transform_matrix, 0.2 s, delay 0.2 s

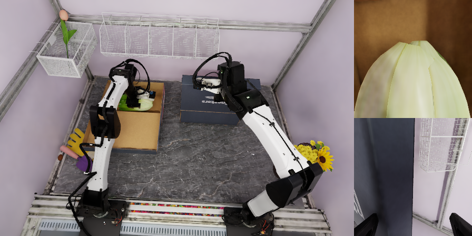R 441 -154 354, 87 2 -48, 48 2 87, 91. L 531 229 50, 13 -20 -97, -99 -1 -13, 66. Camera -118 4 908, 55 1 -83, 5 -100 2
right matrix: -0.027 0.484 0.875 0.441 1.000 0.021 0.019 -0.154 -0.009 0.875 -0.484 0.354; gripper: 0.091
left matrix: -0.019 -0.992 0.125 0.531 -0.981 -0.006 -0.196 0.229 0.195 -0.126 -0.973 0.050; gripper: 0.066

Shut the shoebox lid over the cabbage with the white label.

right matrix: -0.010 0.478 0.878 0.442 1.000 0.013 0.004 -0.156 -0.009 0.878 -0.478 0.355; gripper: 0.092
left matrix: -0.017 -0.992 0.125 0.531 -0.981 -0.008 -0.195 0.229 0.194 -0.126 -0.973 0.050; gripper: 0.059
